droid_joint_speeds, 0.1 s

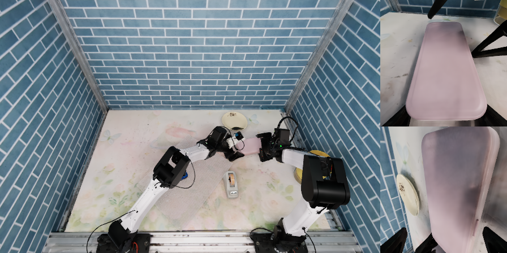R joints -6 100 51 2 -13 76, 436 -314 55, 68 15 -72, -70 -15 -70, 93. L joints -42 156 119 6 31 17, 441 -218 14, 19 -88 -44, -98 -21 1, 85. Camera -131 50 887, 64 0 -77, 0 -100 0

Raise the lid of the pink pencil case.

[0.00, 0.12, 0.17, -0.04, 0.00, 0.00, 0.00, 0.00, 0.00, 0.00, 0.00, -0.02, 0.00, 0.14]
